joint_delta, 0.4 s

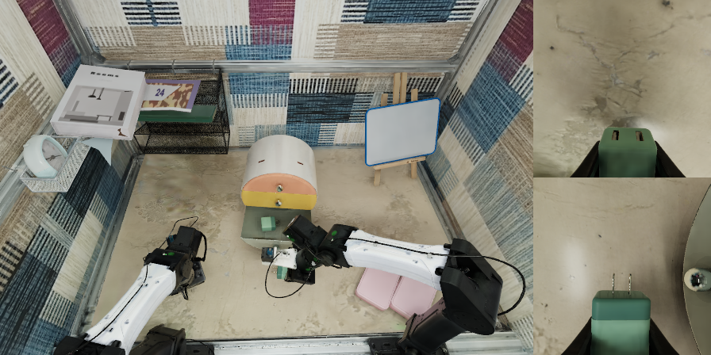R joints 53 92 61 -36 -10 -29, 197 0 78, 8 40 -91, 99 -12 3, 42. L joints -13 61 34 -50 -11 -34, 192 293 49, 23 14 -96, 39 -92 -4, 41. Camera -117 74 885, 63 -2 -77, -3 -100 0

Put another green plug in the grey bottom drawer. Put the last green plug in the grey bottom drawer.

R486494602404573502489 L481537528534540730490
